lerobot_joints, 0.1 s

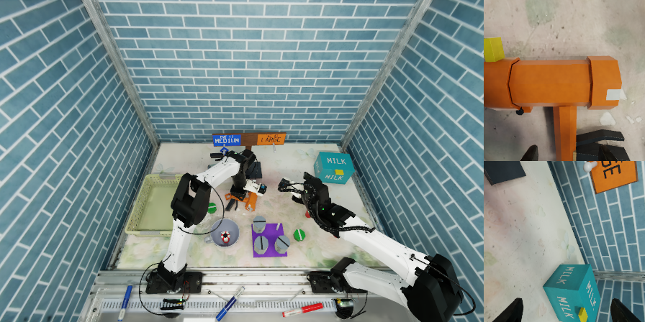R joints 33 62 38 -5 30 -54, 329 -189 210, 91 0 -42, 39 -35 85, 72. L joints -33 125 104 -67 8 74, 348 48 70, -5 -15 -99, -95 30 0, 47. Camera -128 61 883, 64 -1 -77, 0 -100 1
{"right_j1.pos": 33.4, "right_j2.pos": 62.5, "right_j3.pos": 38.4, "right_j4.pos": -4.7, "right_j5.pos": 30.5, "right_j6.pos": -54.5, "right_grip.pos": 76, "left_j1.pos": -33.1, "left_j2.pos": 125.0, "left_j3.pos": 104.0, "left_j4.pos": -66.6, "left_j5.pos": 8.4, "left_j6.pos": 74.1, "left_grip.pos": 50}

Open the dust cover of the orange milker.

{"right_j1.pos": 33.4, "right_j2.pos": 62.5, "right_j3.pos": 38.4, "right_j4.pos": -4.7, "right_j5.pos": 30.5, "right_j6.pos": -54.5, "right_grip.pos": 77, "left_j1.pos": -32.9, "left_j2.pos": 125.3, "left_j3.pos": 106.0, "left_j4.pos": -68.1, "left_j5.pos": 7.4, "left_j6.pos": 55.0, "left_grip.pos": 50}
